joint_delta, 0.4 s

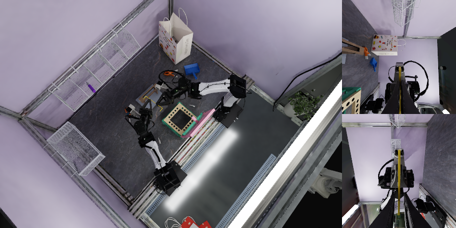R joints 36 87 54 31 -40 90, 301 45 299, 25 97 -1, -2 0 -100, 17. L joints -18 78 47 31 40 -90, 351 68 299, 51 -86 -1, 1 0 100, 2. Camera -11 290 1498, 18 -20 -96, -74 -67 0

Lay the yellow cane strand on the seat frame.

R500502504498500500494 L500500500500500500498
